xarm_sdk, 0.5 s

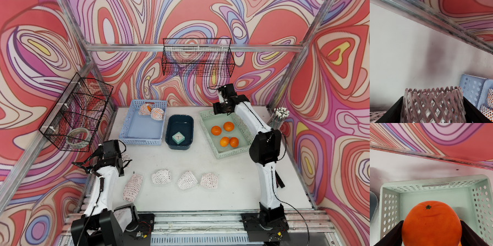R 571 -154 158, 58 10 -81, 17 -99 0, 66. L 240 413 107, 39 38 -84, 85 21 48, 71. Camera -130 63 885, 63 0 -77, -1 -100 0
right.set_servo_cartesian([571.3, -154.4, 157.9, -179.9, -36.3, 9.6])
right.set_gripper_position(616)
left.set_servo_cartesian([239.9, 413.2, 107.5, 150.0, -14.0, 111.9])
left.set_gripper_position(664)

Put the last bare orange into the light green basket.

right.set_servo_cartesian([577.9, -168.0, 53.3, -180.1, -30.4, 13.3])
right.set_gripper_position(561)
left.set_servo_cartesian([222.4, 430.8, 48.8, 156.7, -14.7, 108.4])
left.set_gripper_position(570)
